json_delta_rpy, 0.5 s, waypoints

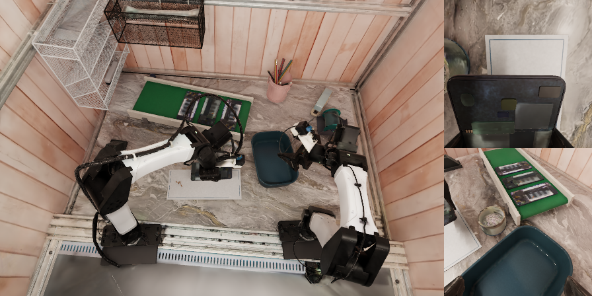R 247 -238 185, 54 66 -51, 76 -64 -2, 92. L 204 12 95, 3 -22 -98, -100 3 -4, 70. Camera -151 0 942, 46 -2 -89, -3 -100 0

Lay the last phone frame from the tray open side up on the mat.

{"right": {"position": {"x": -0.1, "y": -0.1, "z": 0.1}, "grip": 1.00}, "left": {"position": {"x": -12.0, "y": 11.6, "z": -47.2}, "rotation": {"roll": 13.6, "pitch": 1.6, "yaw": 1.4}, "grip": 0.61}}
